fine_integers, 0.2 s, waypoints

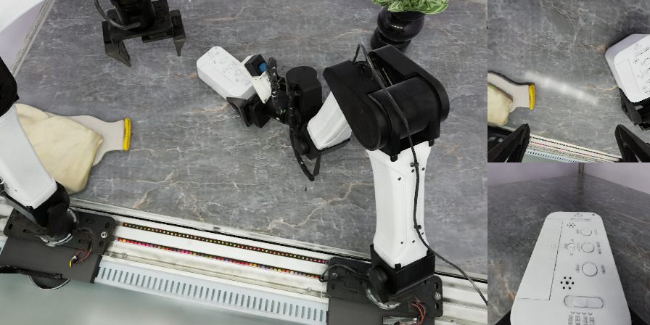R 366 19 19, 47 82 -33, 87 -50 1, 75. L 318 179 162, 0 -3 -100, 40 -92 3, 87. Camera -104 -73 710, 39 8 -92, 18 -98 -1
36602,1891,1921,-18771,-10970,-13445,7503,31774,17899,16219,30505,6290,-41,8694

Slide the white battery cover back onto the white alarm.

36784,1367,3815,-18709,-10807,-13457,3371,31159,19857,16518,30924,5341,-211,9079
